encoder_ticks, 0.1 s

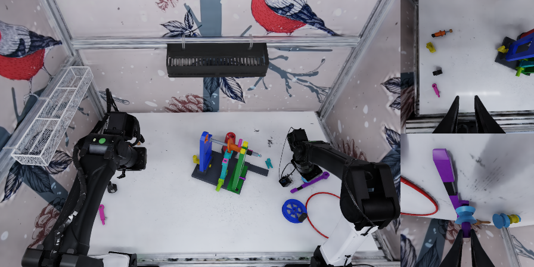R joints 3 102 65 -42 31 -113, 352 -369 68, 18 -50 -85, 92 39 -3, 15. L joints -6 74 81 -72 -2 -5, 288 278 249, 42 0 -91, 0 -100 0, 26. Camera -126 71 876, 65 0 -76, -1 -100 0
2087,3207,2788,1574,2402,759,15,1983,2893,2972,1233,2028,1989,26

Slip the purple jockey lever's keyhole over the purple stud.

2088,3203,2804,1542,2399,761,9,1983,2894,2972,1233,2028,1989,25
